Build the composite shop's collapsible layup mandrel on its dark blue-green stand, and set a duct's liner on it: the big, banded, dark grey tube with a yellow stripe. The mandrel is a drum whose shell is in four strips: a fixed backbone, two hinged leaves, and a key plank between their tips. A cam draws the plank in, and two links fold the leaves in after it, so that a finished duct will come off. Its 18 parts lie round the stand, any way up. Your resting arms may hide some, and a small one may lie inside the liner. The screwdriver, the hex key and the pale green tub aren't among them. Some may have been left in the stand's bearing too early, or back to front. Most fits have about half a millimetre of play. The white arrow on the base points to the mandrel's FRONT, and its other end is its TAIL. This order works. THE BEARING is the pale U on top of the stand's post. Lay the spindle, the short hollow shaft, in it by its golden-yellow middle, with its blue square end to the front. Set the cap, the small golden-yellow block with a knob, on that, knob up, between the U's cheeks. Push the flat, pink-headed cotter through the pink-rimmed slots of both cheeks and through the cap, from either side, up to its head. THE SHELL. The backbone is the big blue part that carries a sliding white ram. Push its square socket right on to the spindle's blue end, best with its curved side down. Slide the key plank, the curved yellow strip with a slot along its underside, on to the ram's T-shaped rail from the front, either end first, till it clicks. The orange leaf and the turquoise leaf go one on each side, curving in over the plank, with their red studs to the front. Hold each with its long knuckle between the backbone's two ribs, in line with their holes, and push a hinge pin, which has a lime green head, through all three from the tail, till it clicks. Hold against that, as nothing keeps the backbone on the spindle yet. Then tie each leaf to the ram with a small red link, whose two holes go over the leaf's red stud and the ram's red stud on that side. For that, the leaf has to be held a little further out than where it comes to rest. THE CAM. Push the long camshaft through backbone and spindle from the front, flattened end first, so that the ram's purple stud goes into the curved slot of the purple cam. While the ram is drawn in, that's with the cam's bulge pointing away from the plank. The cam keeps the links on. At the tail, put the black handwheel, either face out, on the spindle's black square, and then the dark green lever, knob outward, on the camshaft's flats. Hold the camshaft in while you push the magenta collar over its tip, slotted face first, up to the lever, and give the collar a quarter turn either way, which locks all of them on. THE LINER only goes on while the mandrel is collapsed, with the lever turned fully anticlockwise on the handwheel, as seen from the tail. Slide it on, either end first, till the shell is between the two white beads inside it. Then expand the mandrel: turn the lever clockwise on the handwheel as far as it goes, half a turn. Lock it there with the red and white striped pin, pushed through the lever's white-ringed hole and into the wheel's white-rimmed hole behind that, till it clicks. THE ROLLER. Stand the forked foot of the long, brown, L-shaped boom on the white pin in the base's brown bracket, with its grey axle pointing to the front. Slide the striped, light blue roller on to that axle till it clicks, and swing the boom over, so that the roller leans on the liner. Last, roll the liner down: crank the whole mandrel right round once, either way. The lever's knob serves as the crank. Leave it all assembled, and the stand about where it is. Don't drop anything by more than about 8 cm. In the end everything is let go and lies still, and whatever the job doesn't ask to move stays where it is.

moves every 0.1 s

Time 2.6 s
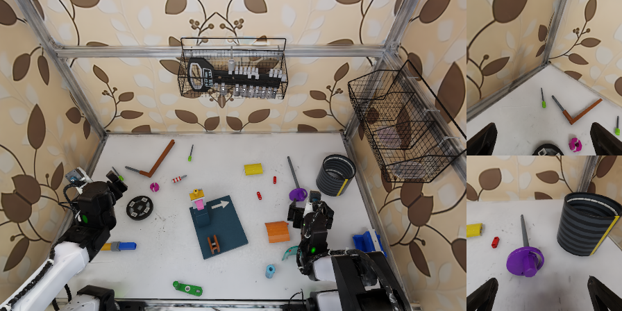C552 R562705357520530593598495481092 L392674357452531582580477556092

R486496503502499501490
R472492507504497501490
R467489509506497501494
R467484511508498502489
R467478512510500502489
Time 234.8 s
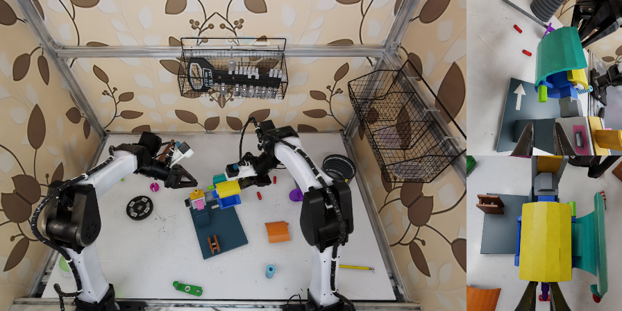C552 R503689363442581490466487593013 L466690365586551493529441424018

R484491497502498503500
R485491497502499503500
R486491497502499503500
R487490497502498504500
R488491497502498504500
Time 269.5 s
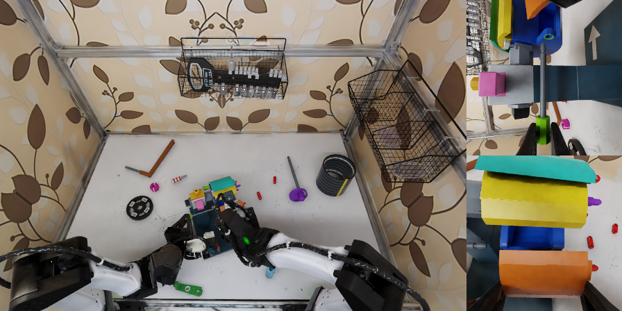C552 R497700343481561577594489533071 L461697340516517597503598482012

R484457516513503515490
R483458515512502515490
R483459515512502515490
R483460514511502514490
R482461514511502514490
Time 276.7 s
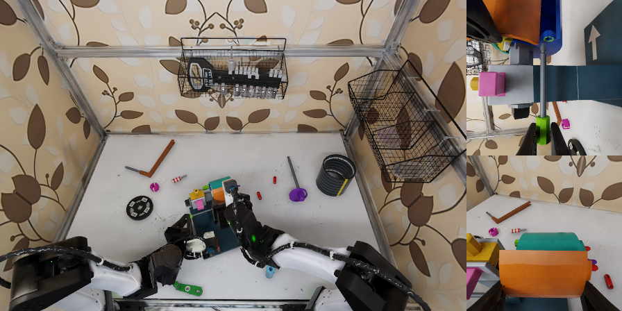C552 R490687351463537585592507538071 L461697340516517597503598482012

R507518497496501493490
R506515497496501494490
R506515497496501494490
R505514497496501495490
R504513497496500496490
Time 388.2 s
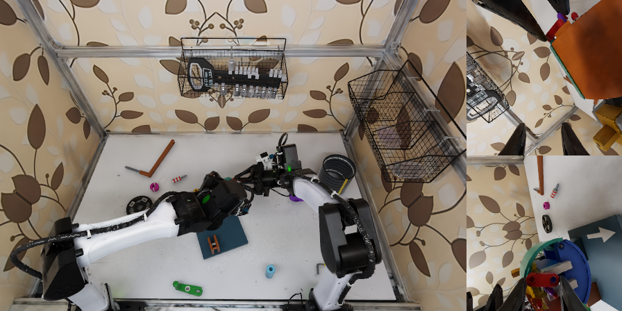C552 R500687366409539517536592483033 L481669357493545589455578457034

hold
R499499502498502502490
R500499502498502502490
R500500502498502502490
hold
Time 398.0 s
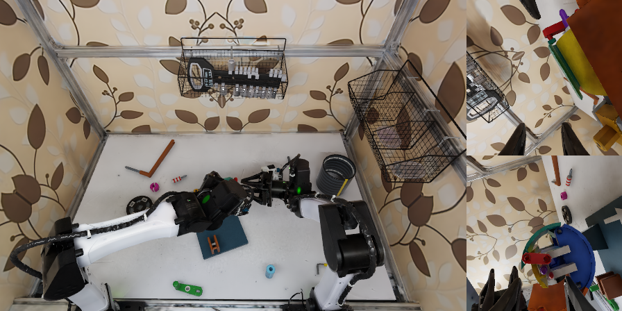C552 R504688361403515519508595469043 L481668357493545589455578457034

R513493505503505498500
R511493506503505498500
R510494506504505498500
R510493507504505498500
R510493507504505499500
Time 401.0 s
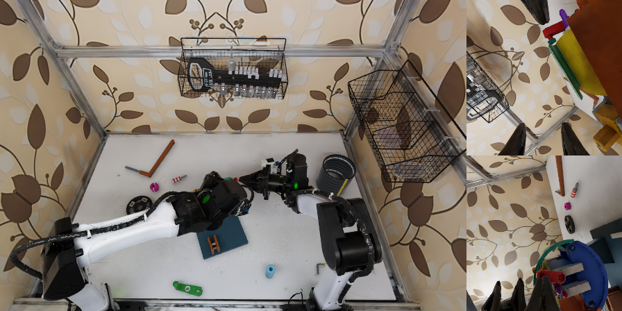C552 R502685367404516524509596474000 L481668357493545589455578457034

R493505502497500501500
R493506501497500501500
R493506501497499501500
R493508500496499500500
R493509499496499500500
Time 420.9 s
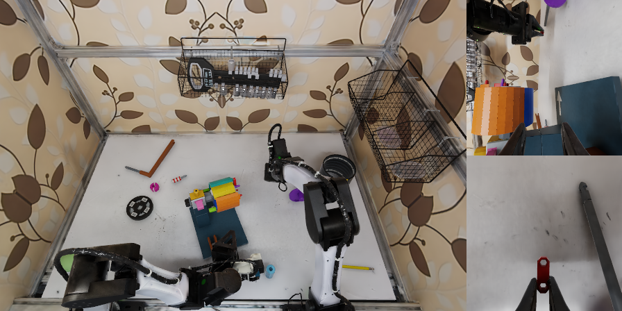C552 R538718393503587550600502491011 L497704327527524593504597474034

R490493483491507512490
R486489475487511517490
R484481473487513520490
R482472474487514521490
R481467474488515522490
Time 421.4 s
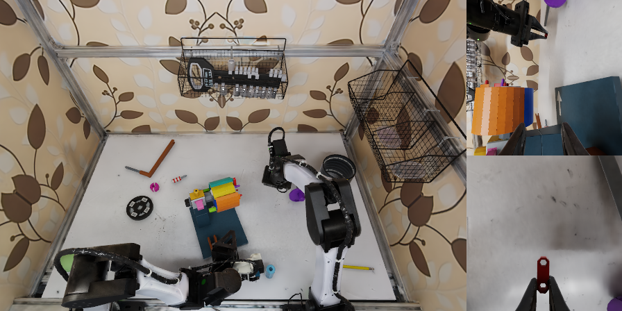C552 R533718384491593535596518477011 L497704327527524593504597474034

R479465474487515522490
R479467472486515522490
R480468471485515522490
R480469471484515522490
R481467473485514521490
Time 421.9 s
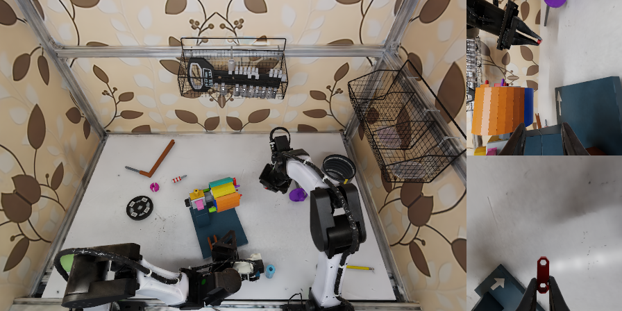C552 R526711374473594521584534457011 L497704327527524593504597474034

R482466475485514520490
R482465476485514520490
R482464476485514520490
R482463476484513520490
R482463476484513520490
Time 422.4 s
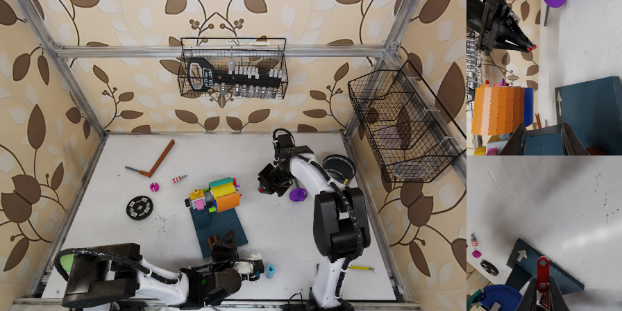C552 R520703367456589510567540437011 L497704327527524593504597474034

R482462477484513520490
R483462476484513520490
R483462476483512520490
R483462476482512520490
R483464476482511519490
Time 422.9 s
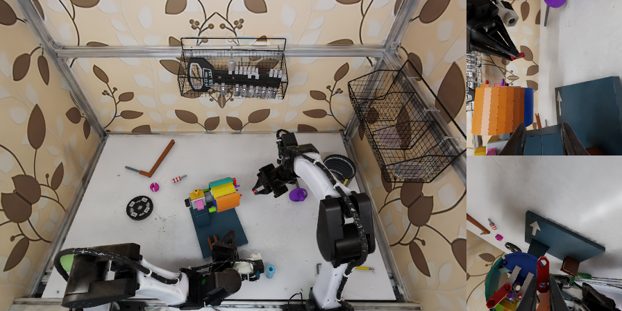C552 R514694360438579502547539421011 L497704327527524593504597474034

R484465477482511518490
R484468478485509516490
R485472479486508514490
R487479481489505510490
R488484484492503507490
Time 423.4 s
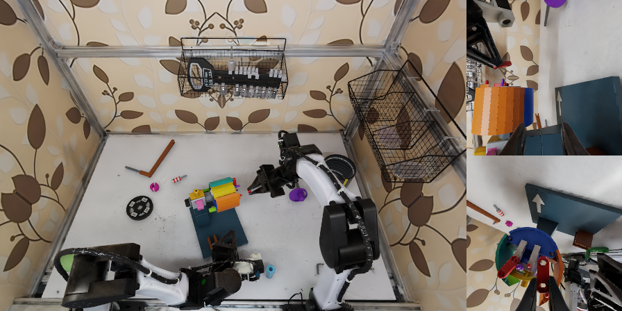C552 R510687356427569499533533412011 L497704327527524593504597474034

R489488485495501505490
R489489486496500504490
R492489489498500503490
R494489492499500503490
R496489492
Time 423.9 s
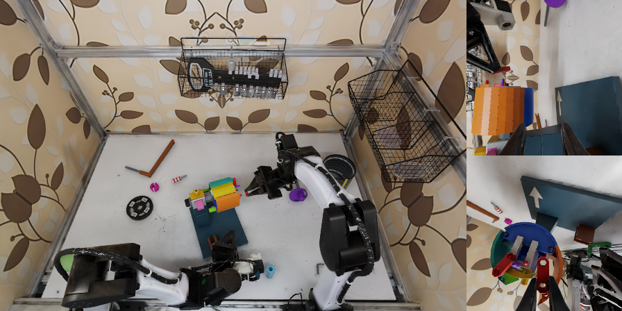C552 R508687355426568498531532410011 L497704327527524593504597474034

R497490492
R497490492
R497490491
R497491492
R498495493
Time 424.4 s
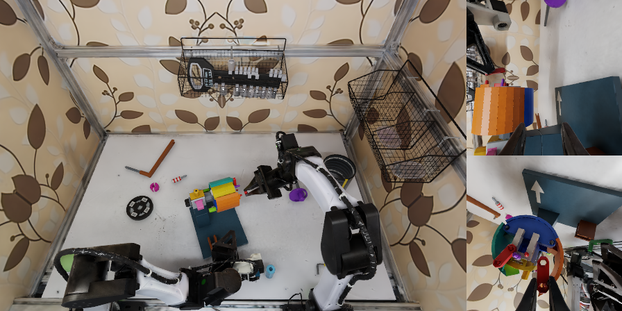C552 R507684353425566499531533411011 L497704327527524593504597474034

R499499496
R500501498
R500502499
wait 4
R499501500
R498501499
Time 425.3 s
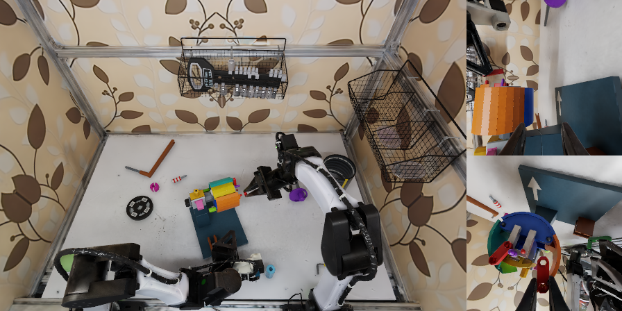C552 R507684352425566497531531410011 L497704327527524593504597474034

hold
hold
R499499502
R499498502
R499498501
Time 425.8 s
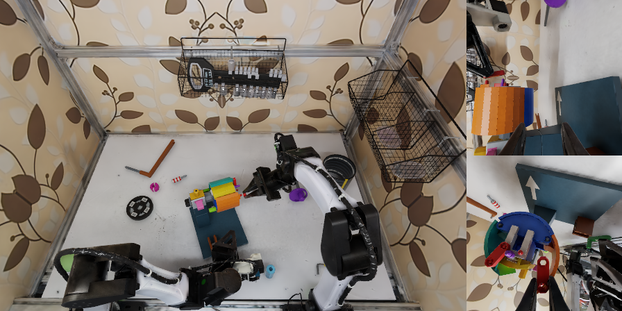C552 R506684352425566497531531410011 L497704327527524593504597474034

hold
R499499500
hold
hold
R499498500
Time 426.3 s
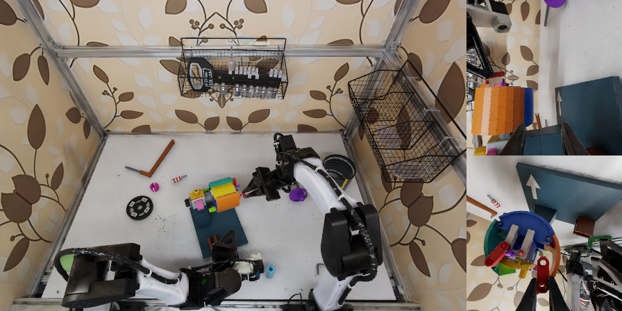C552 R506684352425566497531531410011 L497704327527524593504597474034

hold
hold
R499501500
hold
hold
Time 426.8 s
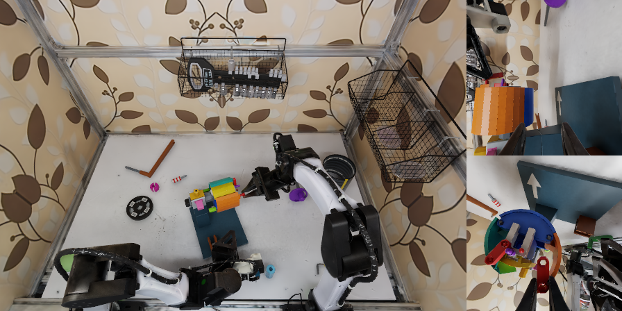C552 R505684352424566497531532410011 L497704327527524593504597474034

hold
R499500500
hold
hold
R499500499
R498500499
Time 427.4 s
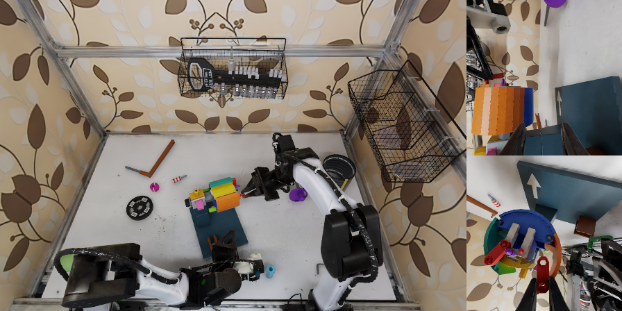C552 R505684352425566497531532410011 L497704327527524593504597474034

R498500499
R496500500
R496501500
R497501499
hold
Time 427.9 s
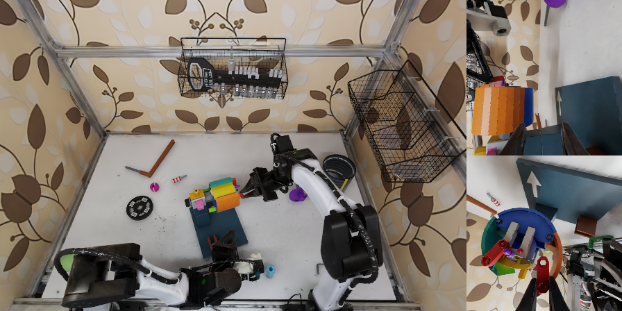C552 R504684351425566498531532410011 L497704327527524593504597474034

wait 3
R499500503
R498500505
R497499507
R497499510
R496499512
R496500513
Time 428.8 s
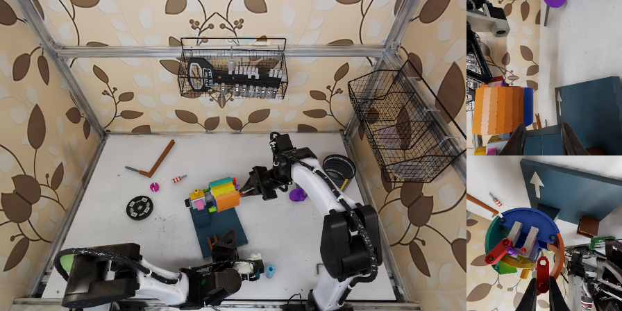C552 R503684353425566498531533411011 L497704327527524593504597474034

R495501513
R495502512
R495503513
R496504512
R496504512
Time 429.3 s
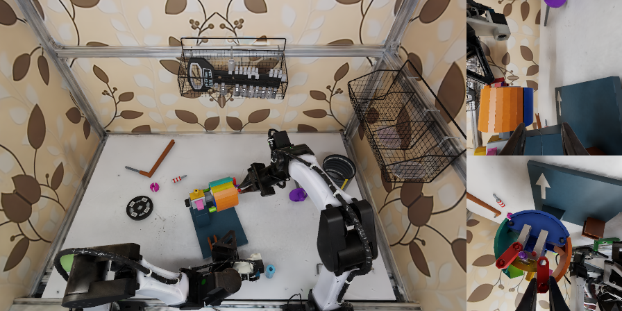C552 R502684356425566498531533411011 L497704327527524593504597474034

R496505512
R496504510
R497503508
R498502507
R498502506
R498502506
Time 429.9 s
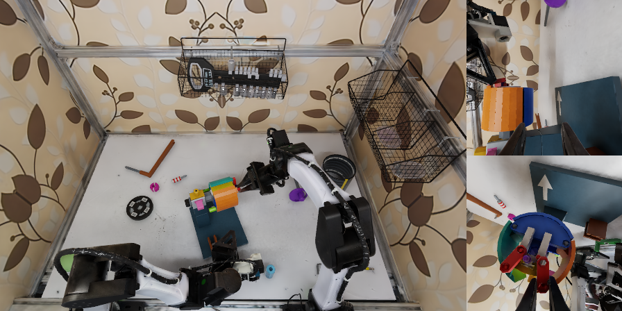C552 R502684357425566498531532411011 L497704327527524593504597474034

R498503506
R498502505
R499502502
hold
hold
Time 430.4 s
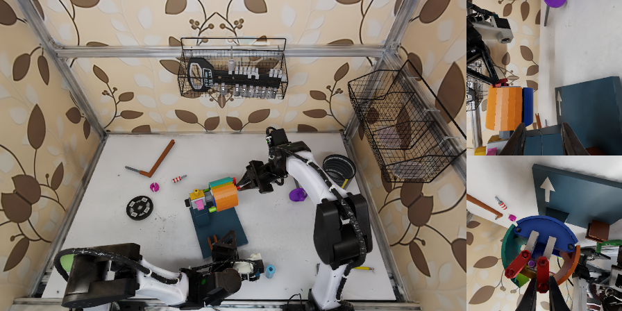C552 R501685359425566498531532410012 L497704327527524593504597474034

hold
R500500500
hold
R500500500499499501490
hold
R500500500498499502490
hold
R501499501
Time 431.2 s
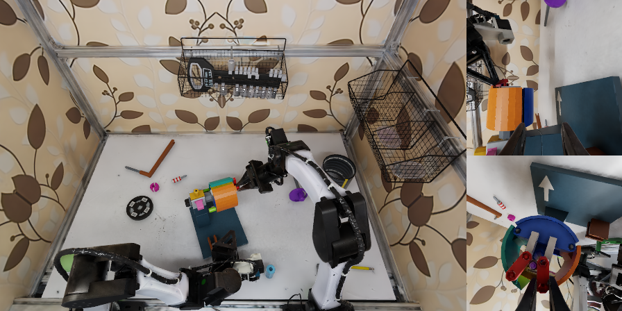C552 R501685359425566496531530410012 L497704327527524593504597474034

R501499500499498502490
R500499501499498502490
R500500501499498502490
R501500500499499502490
R500500500500499502490
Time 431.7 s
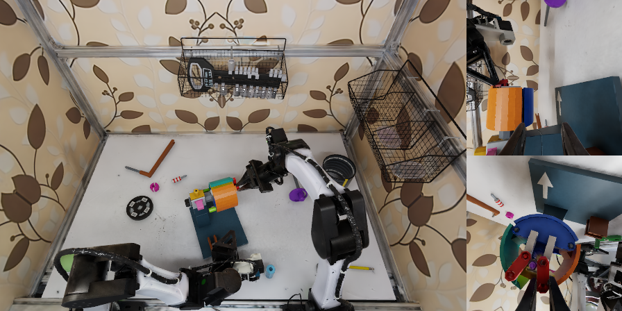C552 R501685359423564494532529410012 L497704327527524593504597474034

R500499500500499503490
R500500500500499503490
R500500500499499503490
R500500500499499503490
R500500500499499503490
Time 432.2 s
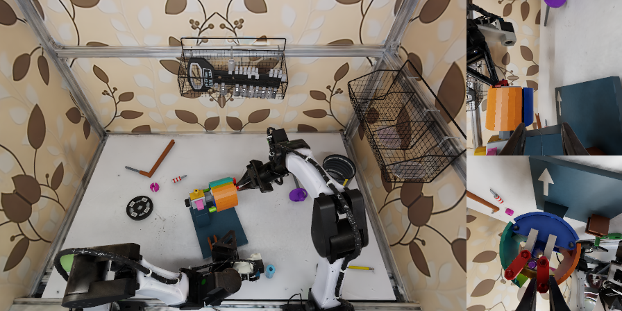C552 R501685359421561492532530410012 L497704327527524593504597474034

hold
R499500500499499502490
R499500500499499502490
R499500500499499503490
R499500500499499503490
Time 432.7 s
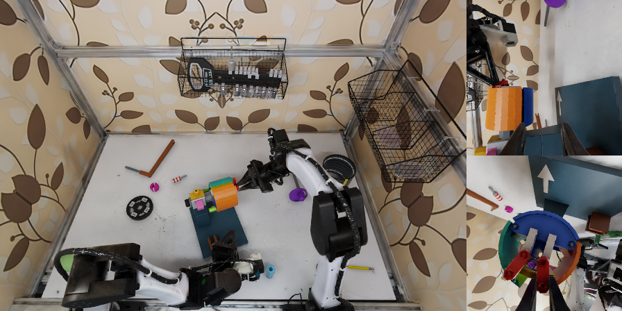C552 R501685359419559491532530410012 L497704327527524593504597474034

R499500500499499503490
R499500500499499503490
R499499500499499503490
R499499499499499504490
R499499499499498504490
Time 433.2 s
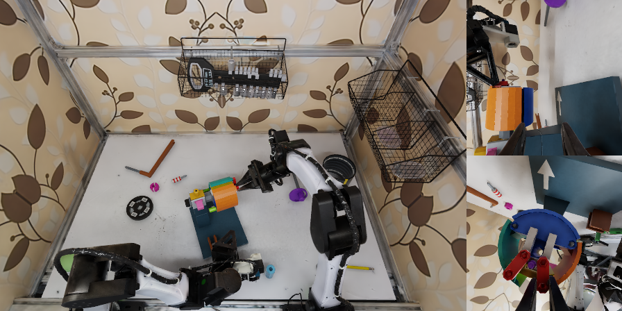C552 R500685359417555489532530410012 L497704327527524593504597474034

R499499499499498504490
R498499499499498505490
R499499499499498505490
R498499499498498505490
R498499498498498505490
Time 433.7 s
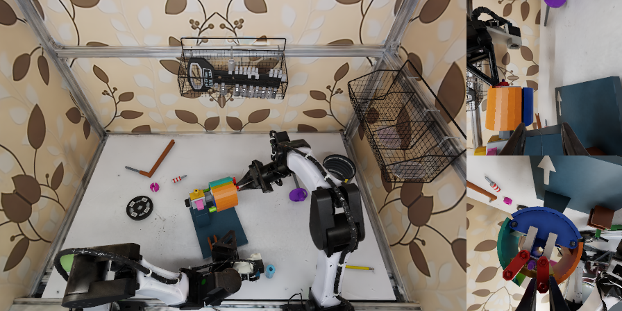C552 R500685359415551487532530410012 L497704327527524593504597474034

R498499498498498504490
R499499498498499504490
R499499498498499504490
R499499498498498505490
R498499498498498505490
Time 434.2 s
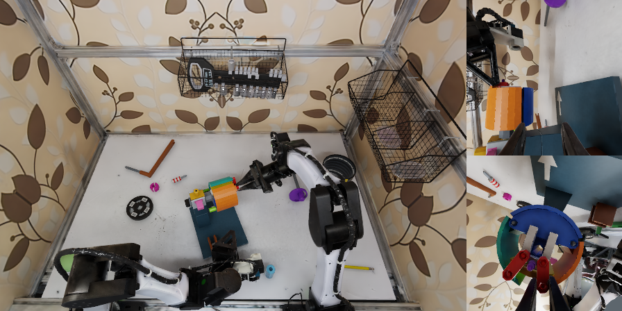C552 R500685359413547485532531410012 L497704327527524593504597474034

R498500498497498504490
R498499498498499503490
R499499498
R499499498
R499500498
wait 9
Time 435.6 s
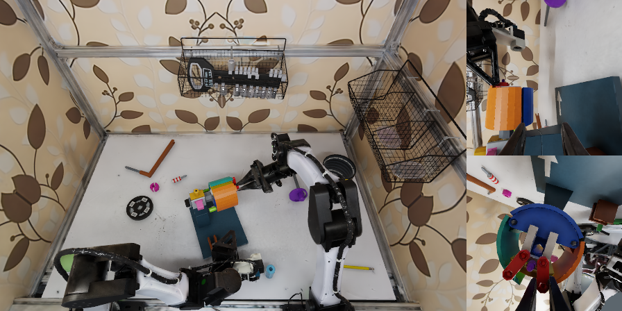C552 R500685359412544484532530410012 L497704327527524593504597474034

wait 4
R498499498
R497498497498499500490
R496497496498498501490
R495496496497498501490
R493495496497498501490
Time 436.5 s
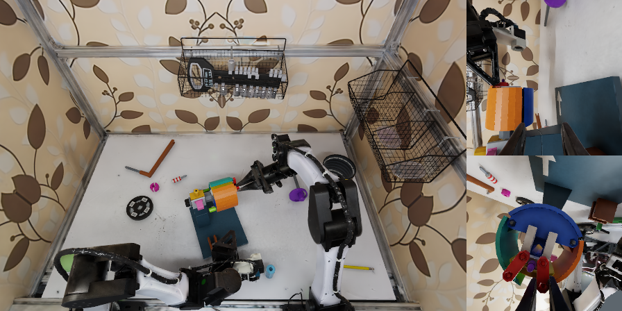C552 R501685359411543483531529410012 L497704327527524593504597474034

R492495495497497501490
R491494495497497502490
R490494495498497502490
R490494495498497502490
R490494495498497502490
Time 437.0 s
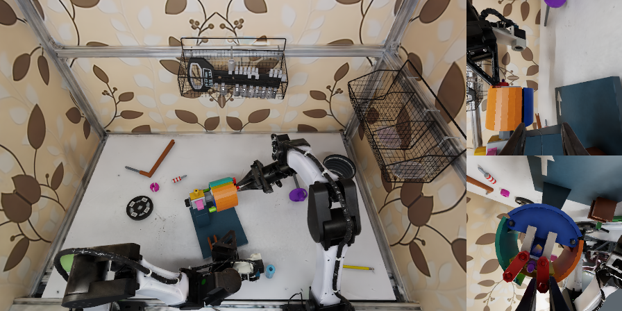C552 R501685359411543482532528409012 L497704327527524593504597474034

R490494495498497502490
R490494495499497502490
R490494495499497502490
R490494495499497502490
R490494495499497502490
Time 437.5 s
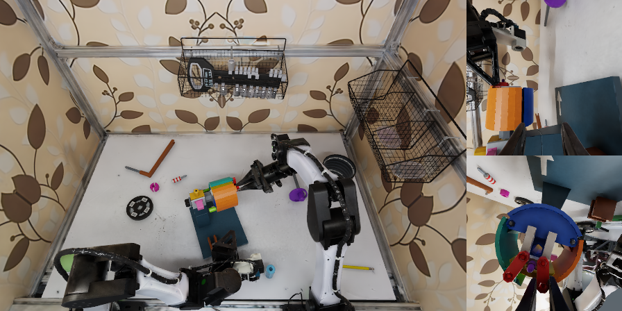C552 R501685359412543482532527409012 L497704327527524593504597474034

R491494495499497502490
R491494495500497502490
R491494494500497502490
R491494495500498502490
R491494495500498502490
R491494495500498502490
R492495495
R493496496
R494497497
R495497497500499501490
R496498498
R497498498
R497498498500499501514
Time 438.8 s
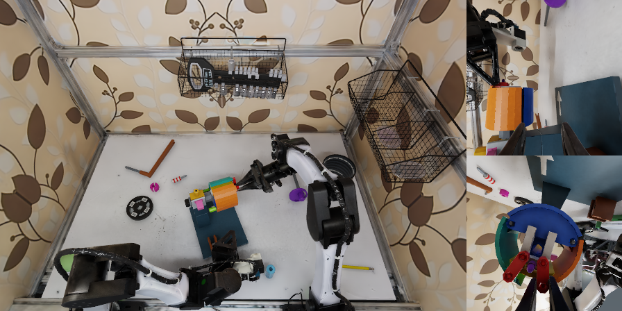C552 R500685359412543481532527409012 L497704327527524593504597474034

R497498498500499501510
R497498498500499500508
hold
hold
hold
R505498499
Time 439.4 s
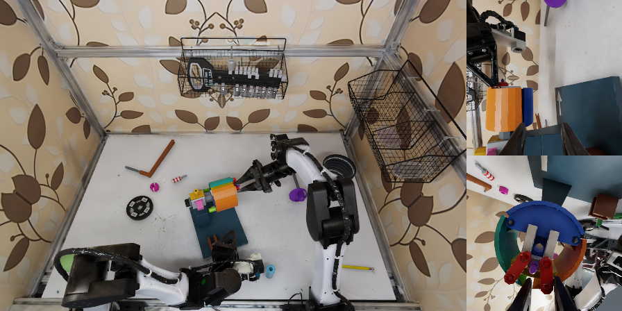C552 R500684359411541481532527409022 L497704327527524593504597474034

R509496498499499499500
R510496498
R514498501
R518501506501502497500
R520502509502503496500
